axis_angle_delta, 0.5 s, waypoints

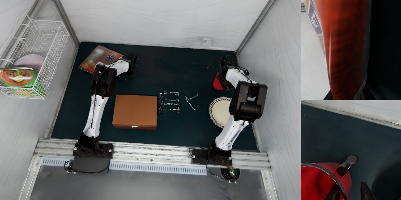R 422 -433 73, 26 -48 -84, -94 -31 -11, 30. L 522 317 31, 32 85 -42, -18 -39 -90, 31. Camera -158 10 927, 46 2 -89, 6 -100 1

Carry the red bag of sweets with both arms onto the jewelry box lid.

right position: -1.3 0.7 1.9; rotation: 0.23 0.97 -0.08 2.2; gripper: 3.0
left position: 0.5 0.0 0.7; rotation: 0.57 -0.80 0.17 2.2; gripper: 0.0
